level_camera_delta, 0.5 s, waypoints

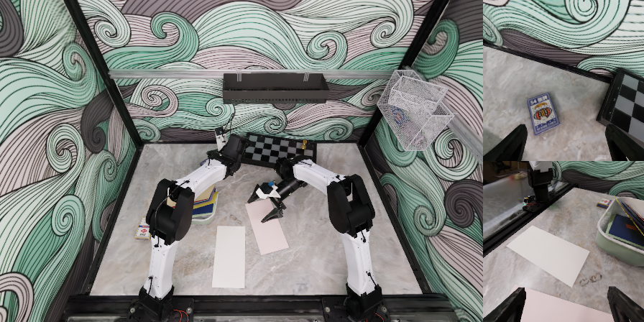R 56 766 421, -79 41 -46, -50 0 86, 86. L -79 728 672, -25 54 80, 94 -5 33, 84. Camera 884, 0 76 65, 100 0 0

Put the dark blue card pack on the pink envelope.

R500500500500501500501 L468557535494465505501
